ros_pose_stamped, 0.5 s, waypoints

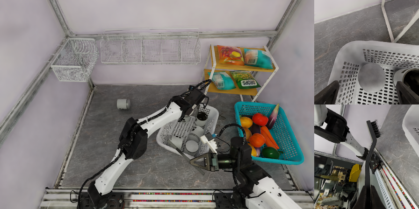R 115 -96 189, 2 99 -14, 37 -14 -92, 8. L 443 -105 141, 67 -13 -73, -28 -95 -9, 85. Camera -120 39 852, 63 2 -78, 1 -100 -2
right_pose: {position: {x: 0.1154, y: -0.0957, z: 0.1891}, orientation: {x: -0.744, y: -0.137, z: -0.129, w: 0.641}}
right_gripper: {position: 0.0082}
left_pose: {position: {x: 0.4433, y: -0.1054, z: 0.1407}, orientation: {x: 0.919, y: -0.151, z: 0.364, w: 0.010}}
left_gripper: {position: 0.0854}

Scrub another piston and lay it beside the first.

right_pose: {position: {x: 0.1155, y: -0.0958, z: 0.1889}, orientation: {x: -0.744, y: -0.136, z: -0.128, w: 0.641}}
right_gripper: {position: 0.0000}
left_pose: {position: {x: 0.4498, y: -0.1179, z: 0.1190}, orientation: {x: 0.926, y: -0.132, z: 0.350, w: 0.043}}
left_gripper: {position: 0.0845}
